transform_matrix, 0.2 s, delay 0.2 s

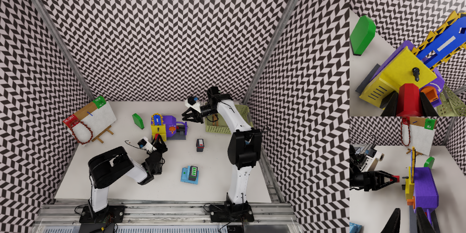R 404 -93 241, -1 91 -41, 100 1 0, 23. L 349 56 123, 100 3 -4, 5 -71 70, 26. Camera -111 -40 878, 63 0 -78, -1 -100 0
right matrix: -0.001 1.000 -0.010 0.404 0.415 0.010 0.910 -0.093 0.910 -0.004 -0.415 0.241; gripper: 0.023
left matrix: 0.006 0.053 0.999 0.349 0.700 -0.713 0.034 0.056 0.714 0.699 -0.042 0.123; gripper: 0.026

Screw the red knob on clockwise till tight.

right matrix: 0.000 1.000 -0.011 0.404 0.415 0.010 0.910 -0.093 0.910 -0.004 -0.415 0.241; gripper: 0.024
left matrix: -0.018 0.029 0.999 0.351 0.720 -0.693 0.033 0.054 0.694 0.720 -0.008 0.136; gripper: 0.015
